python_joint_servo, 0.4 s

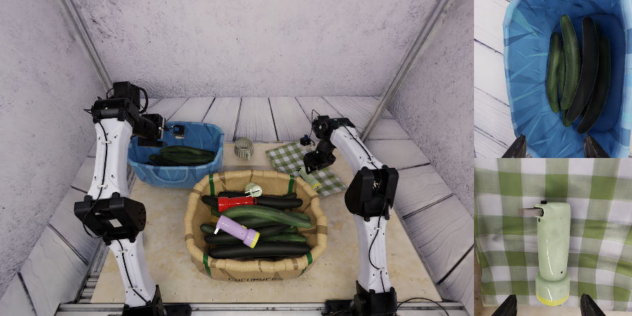R joints 4 138 134 -83 -3 -18, 481 -266 98, 7 3 -100, 37 -93 -1, 48. L joints 5 122 144 -81 17 101, 487 301 292, 52 -26 -81, -83 9 -56, 43. Camera -70 61 803, 66 -1 -75, -3 -100 -1
right.servo_j([0.078, 2.410, 2.336, -1.445, -0.056, -0.315])
right.gripper.move(0.048)
left.servo_j([0.093, 2.138, 2.514, -1.413, 0.298, 1.754])
left.gripper.move(0.043)

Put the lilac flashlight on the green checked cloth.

right.servo_j([0.143, 2.147, 2.454, -1.632, -0.124, -0.423])
right.gripper.move(0.047)
